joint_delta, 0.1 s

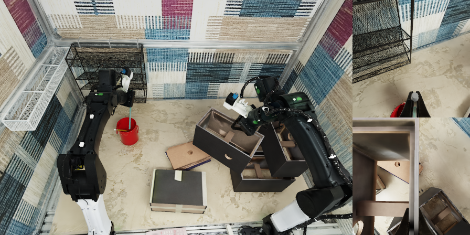R joints 13 89 107 -80 -17 -32, 323 -181 295, 35 39 -85, 75 -66 0, 9. L joints -4 109 109 -38 17 11, 532 222 267, 72 -34 -61, -40 -91 3, 3. Camera -118 92 888, 64 -7 -77, -7 -100 3

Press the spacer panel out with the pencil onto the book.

R497478489536574643491 L500488518532510507497
